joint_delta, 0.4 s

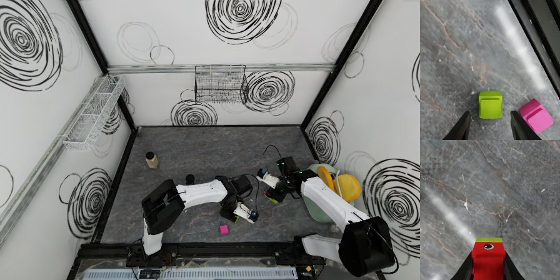R joints 12 73 47 -50 -11 -36, 233 -219 86, 20 24 -95, 76 -65 -1, 31. L joints -61 108 74 -47 15 58, 145 -48 50, -15 -26 -95, -86 51 0, 49. Camera -125 65 894, 65 0 -76, -1 -100 0

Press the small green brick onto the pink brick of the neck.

R500500500500500500469 L499510487520498501500
